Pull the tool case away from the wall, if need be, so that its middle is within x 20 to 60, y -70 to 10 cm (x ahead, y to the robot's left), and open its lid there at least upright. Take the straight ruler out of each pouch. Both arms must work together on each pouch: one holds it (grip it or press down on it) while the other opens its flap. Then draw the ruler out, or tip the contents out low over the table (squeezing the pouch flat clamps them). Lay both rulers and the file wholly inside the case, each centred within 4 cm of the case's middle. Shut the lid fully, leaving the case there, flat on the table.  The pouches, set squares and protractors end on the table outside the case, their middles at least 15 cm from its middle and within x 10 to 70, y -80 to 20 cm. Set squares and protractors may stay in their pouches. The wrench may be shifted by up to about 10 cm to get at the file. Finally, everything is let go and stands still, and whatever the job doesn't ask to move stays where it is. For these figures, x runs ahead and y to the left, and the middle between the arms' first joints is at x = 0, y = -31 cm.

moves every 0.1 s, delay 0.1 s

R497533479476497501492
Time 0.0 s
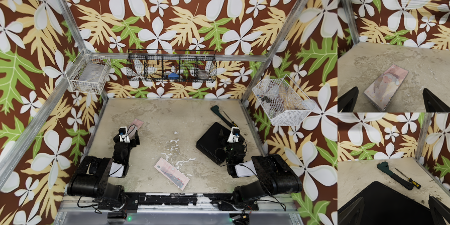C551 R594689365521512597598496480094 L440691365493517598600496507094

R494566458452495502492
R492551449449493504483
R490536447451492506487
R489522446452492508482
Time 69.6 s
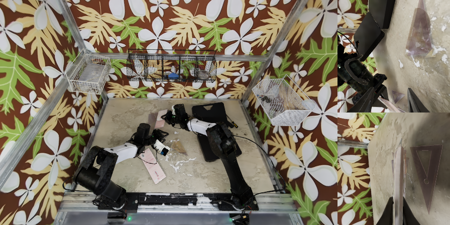C551 R489704403426548548550586492012 L498696359574550546461586467049

R501521495498498504529
R497512497499498502520
R493490502504497504500
R493484503505497504500
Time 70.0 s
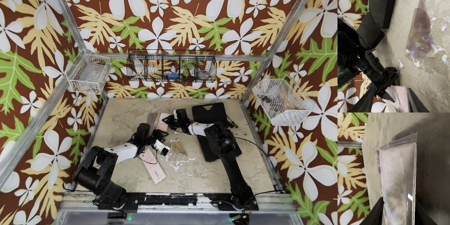C551 R492714401426549546549586487039 L498696359574550546461586467049

R493484503504497504500
R502477497505497504500
R512471492506497504500
R531488478500498496500
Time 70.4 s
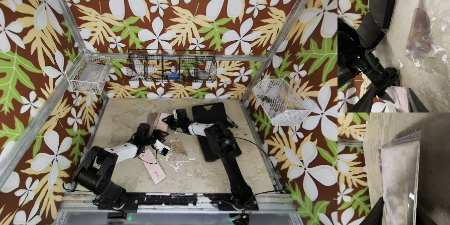C551 R492714399424548544548587488039 L498696359574550546461586467049

R546502469494500488500
R544500474493499478500
R537498479492498470500
R530497481491497464500
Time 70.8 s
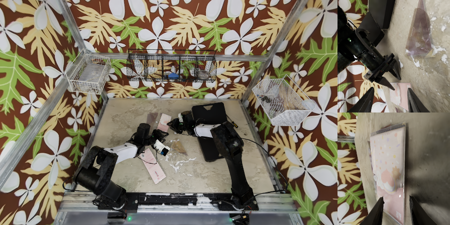C551 R503715391431561539559579483039 L498696359573550546461586467049

R530496481491496461500
R530496478490495459506
R531497474490495458506
R534500473488495457506
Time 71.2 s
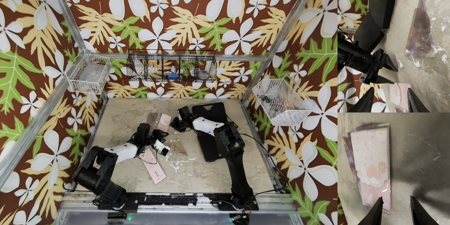C551 R507713389450580533580557481042 L498696359573550546461586467049

R538509470486496455500
R535516472485496456500
R533517473486496457500
R522511482490496466500
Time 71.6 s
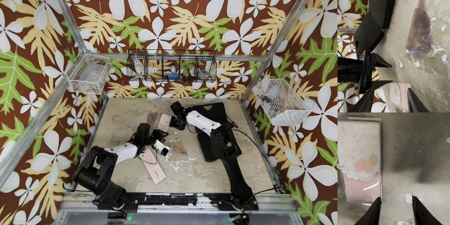C551 R510712386483596523596521483046 L498696359573550546461586467049

R514505489495496474500
R515502491496498482500
R517500491497499487500
R517499492497500490500
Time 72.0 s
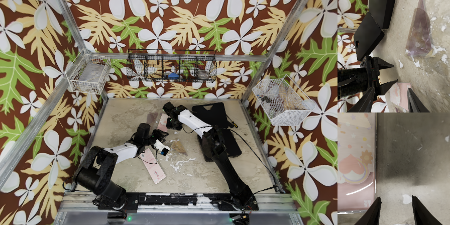C551 R510714385496598521599507485046 L498696359573550546461586467049

R514499494498500492500
R512498496499499493500
R511499497499499494500
R508499497499499495500
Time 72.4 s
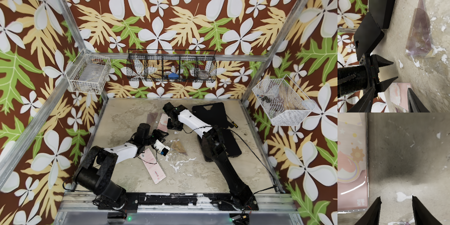C551 R512714384501598519599502485046 L498696359573550546461586467049

R505499498500500497500
R503499499
hold
hold
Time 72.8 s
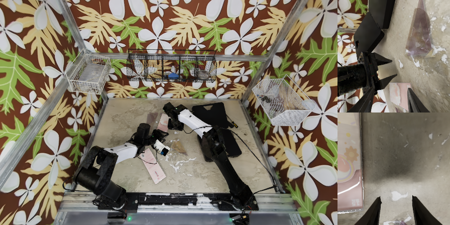C551 R514713384504598520599499486046 L498696359573550546461586467049

hold
hold
hold
hold
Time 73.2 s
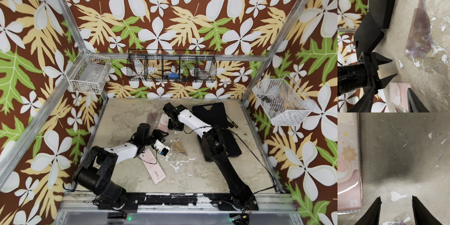C551 R514714383504598519599499486046 L498696359573550546461586467049

R499498501
R498497501
R498497501
R493478519509497505500 L494500506492488496500
R487459537518495509500 L489501511484476491500
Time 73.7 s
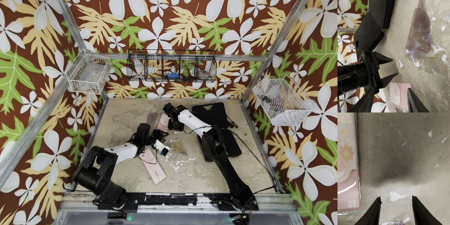C551 R514714383504598519599498486046 L498696359573550546462586466049

R511454531523492508500 L486501513479467488500
R536453520527491505500 L486500513478464487500
R563458507528491503500 L486499511478463486500
R568459514533490505500 L486497510479464486500
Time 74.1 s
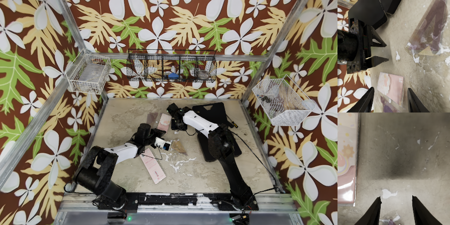C551 R522710382501596528600500494046 L494698362564554555481580443049

R564465519537488506500 L485494511480464485500
R562472518537487505500 L485492513480463485500
R559472516538485504500 L485493514481463485500
R556468516538484505500 L484495514481464485500
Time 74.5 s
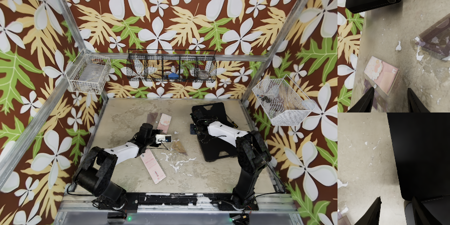C551 R552707377497585552600502503046 L490699366549561562516564425049

R555464515539482505500 L481500515480464486500
R554461515541481505500 L479505515479464486500
R557465511539482503500 L477512517478464487500
R559470507537483501500 L475518517478464488500
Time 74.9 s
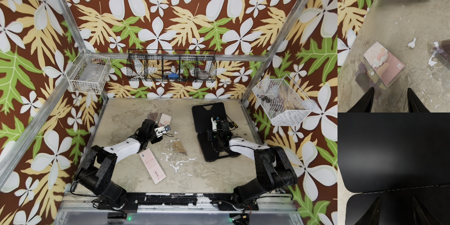C551 R578706374490568572599503511046 L487698371538567564547546425049

R555485508527485501500 L471520518477463488500
R550499508518486500500 L469521519478463488500
R538500521510485499500 L468521519478463488500
R531499529505485499500 L468522519478463489500
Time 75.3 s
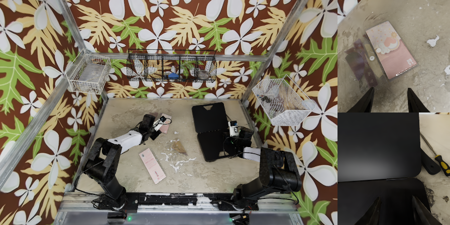C551 R598709373487558580599503514046 L481703377526576560572526435049

R526491543504485499500 L469521520479465489500
R532492548502487498500 L470520522480467490500
R531500546499488499500 L474516522485473492500
R527505545497488500500 L478512520489478494500
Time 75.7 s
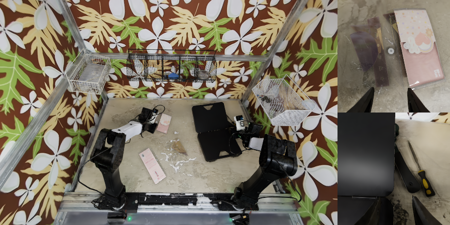C551 R610708387481557580597500523046 L472708387516584552591507460049

R524502541499490500500 L487508509493486497500
R523498538501492500500 L493505502495492498500
R512498523501494501500 L496504497497495499500
R504499511501495501500 L497503498498497500500
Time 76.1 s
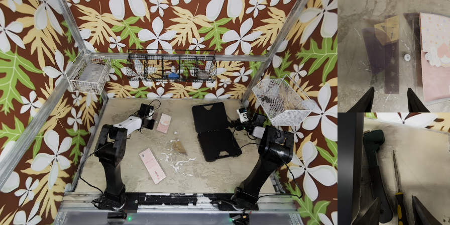C551 R621708402479559578596497528046 L468710391513587548596501472049

R497500502500495502500 L497503499
R497500502501496502500 L497502499
R498498503502496502500 L497502500
R498497504503496502500 L498502500
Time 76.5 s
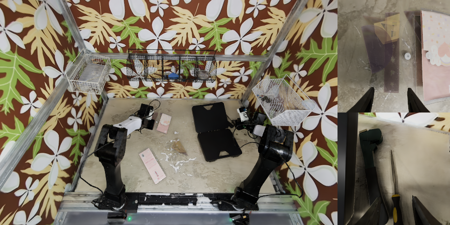C551 R620709401478560576595498530046 L468711390513587547596500473049

R499497504502497502500 L498501501
R500497503
R501498502
hold
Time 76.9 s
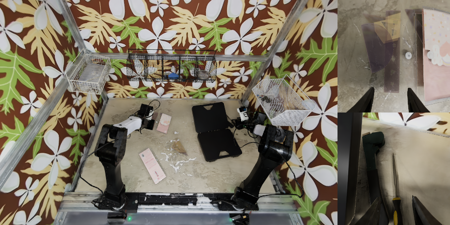C551 R620709402474559577595499532046 L468711390513588546596500474049

hold
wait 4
L500504502501500500500
L501508503502499499500
L501513503
